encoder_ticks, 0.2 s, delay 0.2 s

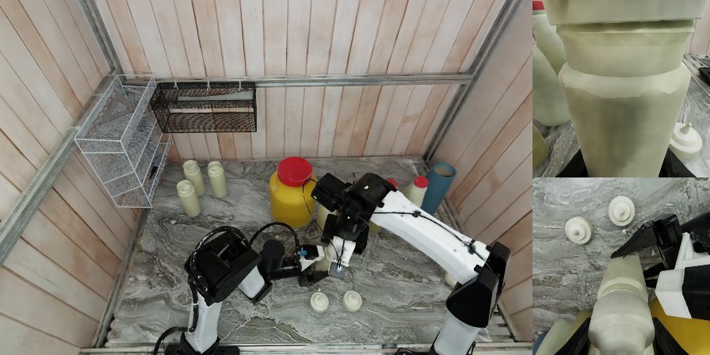R joints 48 104 107 -88 1 -115, 236 -55 210, 6 5 -100, 30 95 6, 54. L joints -40 112 28 74 38 11, 242 -40 96, 18 -98 -12, -98 -17 -9, 57. Camera -139 101 911, 66 4 -75, 3 -100 -3
2593,3233,3263,1047,2065,742,54,1589,3319,2367,2895,2480,2175,57

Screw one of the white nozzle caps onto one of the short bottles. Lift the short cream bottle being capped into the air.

2587,3201,3184,1122,2061,752,13,1589,3315,2365,2899,2476,2173,16
